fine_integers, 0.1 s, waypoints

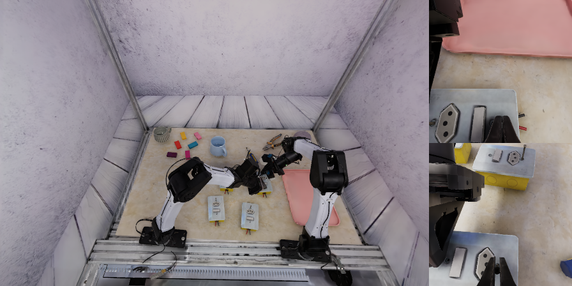R 335 -150 80, -20 71 -67, 97 25 -3, 4. L 260 -150 62, 12 -78 -62, -99 -15 0, 0. Camera -186 57 890, 65 6 -76, 9 -100 0
33490,-15011,7985,-14807,-18830,-6257,370,25973,-15028,6170,18247,-15708,8859,0

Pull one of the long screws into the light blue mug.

33548,-15006,8481,-14792,-18937,-6381,0,25803,-14874,5974,18358,-15768,8677,0
